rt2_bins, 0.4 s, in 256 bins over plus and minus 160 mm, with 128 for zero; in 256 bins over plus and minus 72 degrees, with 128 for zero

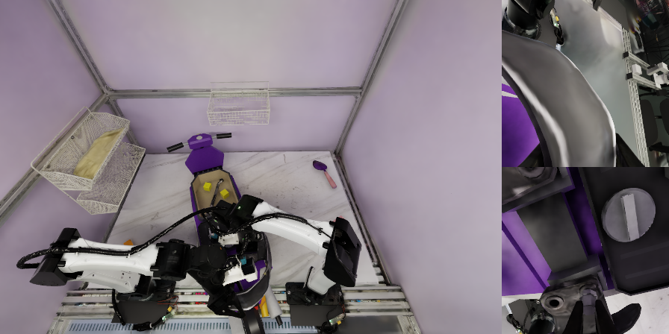R 116 -65 150, -1 -1 -100, 100 5 -1, 12. L -60 -55 190, -43 -70 -57, -79 0 61, 49. Camera -142 -89 869, 65 2 -76, 2 -100 -1

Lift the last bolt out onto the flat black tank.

0 129 128 137 128 128 127 255 128 128 128 128 128 128 166
